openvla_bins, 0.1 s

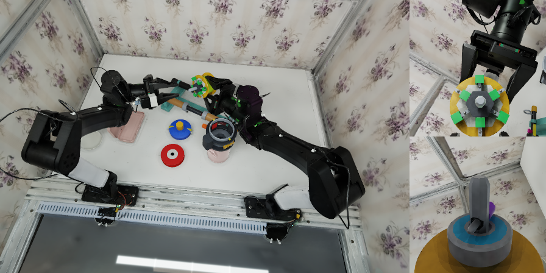R 8 -169 748, -67 -62 42, -20 69 70, 60. L -98 -151 719, 100 -4 -4, 6 88 47, 27. Camera 839, 2 -50 -87

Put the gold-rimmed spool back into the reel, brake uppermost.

128 128 128 128 128 128 159 128 128 128 128 128 128 84
